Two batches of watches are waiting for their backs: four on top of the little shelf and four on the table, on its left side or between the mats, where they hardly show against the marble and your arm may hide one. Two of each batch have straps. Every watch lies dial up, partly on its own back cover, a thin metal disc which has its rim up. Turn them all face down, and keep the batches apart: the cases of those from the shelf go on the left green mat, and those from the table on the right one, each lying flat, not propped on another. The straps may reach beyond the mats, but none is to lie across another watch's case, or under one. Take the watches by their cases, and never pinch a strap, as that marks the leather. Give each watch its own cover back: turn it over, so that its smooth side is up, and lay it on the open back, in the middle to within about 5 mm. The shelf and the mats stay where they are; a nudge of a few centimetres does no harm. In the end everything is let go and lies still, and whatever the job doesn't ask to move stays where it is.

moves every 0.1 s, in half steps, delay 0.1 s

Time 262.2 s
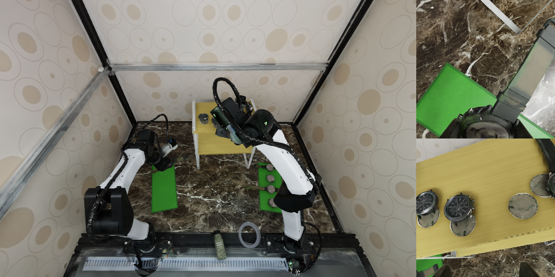C550 R521624367498564577598516490058 L450687364531590529571498430044

R538520530509514461500 L447536529479500529500
R536522530506512465500 L443542527476500531500
R534522528504512469500 L451532524479500527500
R536520528503512473500 L450542522476500531500
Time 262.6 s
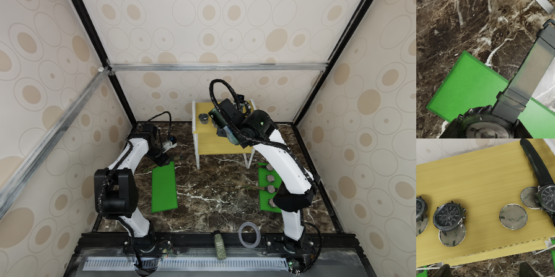C550 R522624369503561579599509490058 L444694371518596519571500430044

R542518529501512476500 L451546514472500534500
R539520525501512476500 L461536511475500527500
R539520523499510478500 L470542502477500525500
R539518519499510478500 L479540491479500523500
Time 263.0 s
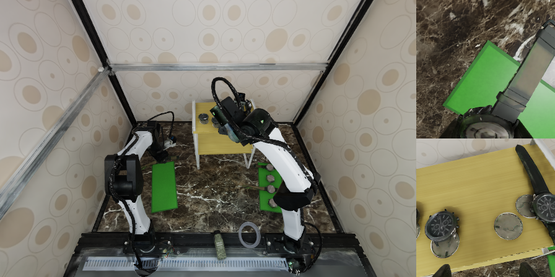C550 R524625372506561579599506488058 L438701375505599509572503431044

R538512515500508480500 L485532490482500518500
R538512513500508482500 L487532490486500514500
R536516512500508484500 L489528489491498507500
R533516510500508484500 L491524489493496505500
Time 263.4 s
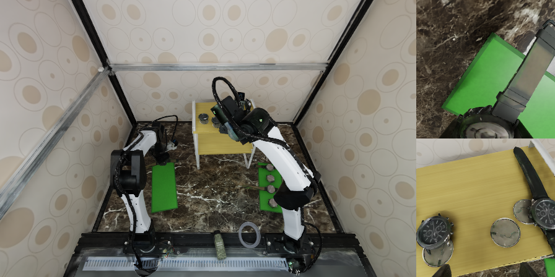C550 R526626374507561579599504488058 L437706375498600503571503429044

R533512508500508486500 L493526489494496503500
R530510510501508488500 L494530487492498503500
R530514510501508488500 L496534482492498503500
R530518512498508486500 L496536482492498503500
